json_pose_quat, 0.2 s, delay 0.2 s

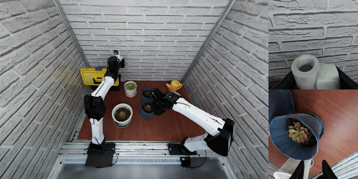R 242 -94 178, 19 16 -97, -84 -48 -24, 34. L 639 191 388, 99 -12 0, -12 -99 0, 57. Camera -52 65 802, 63 -1 -78, 0 -100 1
{"right": {"position": [0.242, -0.094, 0.178], "rotation": [0.118, -0.860, 0.494, -0.041], "gripper": 0.034}, "left": {"position": [0.639, 0.191, 0.388], "rotation": [0.043, 0.707, -0.042, 0.705], "gripper": 0.057}}

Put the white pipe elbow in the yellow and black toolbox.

{"right": {"position": [0.240, -0.097, 0.176], "rotation": [0.110, -0.860, 0.496, -0.041]}, "left": {"position": [0.660, 0.289, 0.373], "rotation": [0.006, 0.724, -0.006, 0.690], "gripper": 0.016}}
